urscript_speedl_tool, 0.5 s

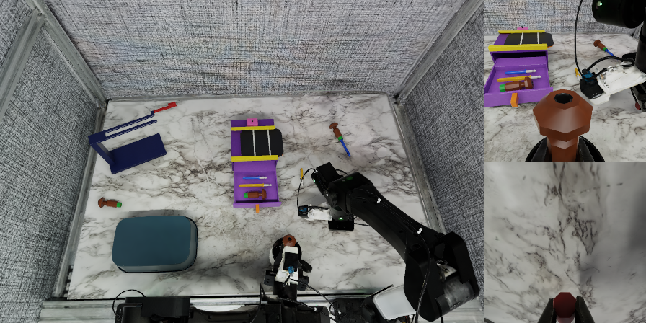R 292 860 222, 28 96 -3, 13 -1 99, 15. L 114 777 124, 16 26 95, 99 -4 -15, 21. Camera 914, 0 90 44, 100 0 0

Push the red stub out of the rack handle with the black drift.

speedl(in_tool([0.008, 0.000, 0.028, 0.00, -0.01, 0.00]), a=5) # right
rq_move(255) # right
speedl(in_tool([0.000, 0.000, 0.000, 0.00, 0.00, 0.00]), a=5) # left
rq_move(255) # left
